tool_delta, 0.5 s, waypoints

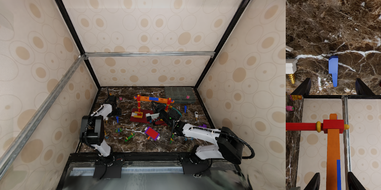R 76 622 436, -60 -1 80, 1 -100 -1, 40. L -240 828 468, -3 96 27, 99 -1 15, 65. Camera 897, 0 76 65, 100 0 0

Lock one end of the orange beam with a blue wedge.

R500500500500500500501 L500500521499502502501
